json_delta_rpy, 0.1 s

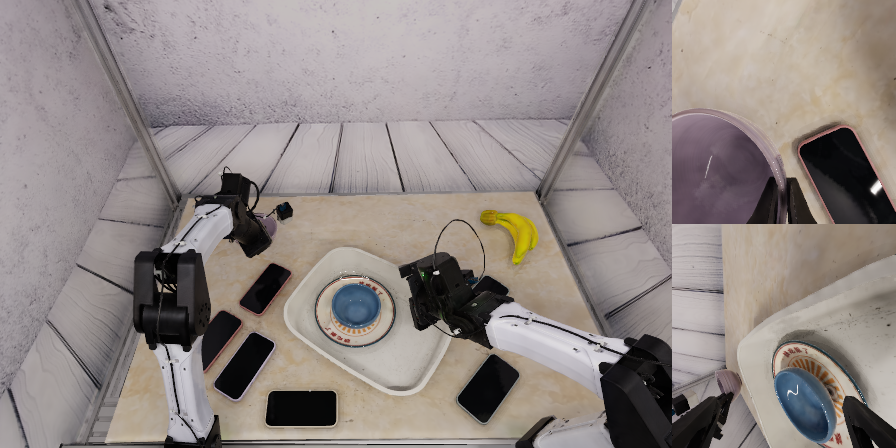R 330 -104 131, 68 30 -67, -62 -27 -74, 87. L 486 245 101, 36 -23 -90, -82 -53 -20, 5. Camera -146 37 885, 66 2 -75, 1 -100 -2

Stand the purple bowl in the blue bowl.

{"left": {"position": {"x": -8.8, "y": -8.7, "z": 6.1}, "rotation": {"roll": 0.1, "pitch": -0.2, "yaw": -2.9}, "grip": 0.00}}
